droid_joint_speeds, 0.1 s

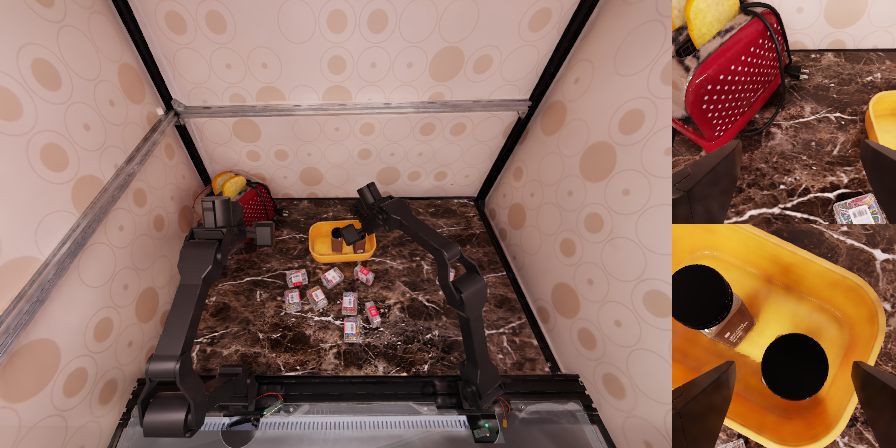R joints 30 125 113 -48 0 0, 469 -32 131, 43 25 -87, 50 -86 0, 63. L joints -1 70 74 -43 -1 0, 354 301 290, 78 1 -62, 0 -100 -2, 63. Camera -124 55 876, 64 0 -77, -1 -100 -1

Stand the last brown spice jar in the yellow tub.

[0.00, -0.01, 0.04, -0.05, 0.00, 0.00, 0.26, 0.00, 0.00, 0.00, 0.00, 0.00, 0.00, 0.27]
